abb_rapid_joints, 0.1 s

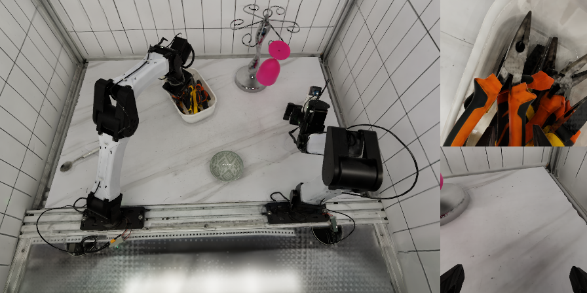R joints -10 84 22 37 2 4, 372 -371 97, 89 -18 -42, -22 -98 -4, 94. L joints -26 134 119 -59 -5 -79, 479 91 82, 29 -4 -96, 77 -59 26, 31. Camera -183 -34 845, 47 -2 -88, -4 -100 1
T_ROB_R: MoveAbsJ [-10.0,83.7,21.7,36.7,1.9,3.8], vmax, fine, tool0;
T_ROB_R: g_MoveTo 93.6;
T_ROB_L: MoveAbsJ [-25.9,134.1,119.4,-59.3,-5.1,-79.2], vmax, fine, tool0;
T_ROB_L: g_MoveTo 31.1;

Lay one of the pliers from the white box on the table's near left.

T_ROB_L: MoveAbsJ [-25.7,134.0,118.4,-58.1,-6.0,-79.2], vmax, fine, tool0;
T_ROB_L: g_MoveTo 31.0;
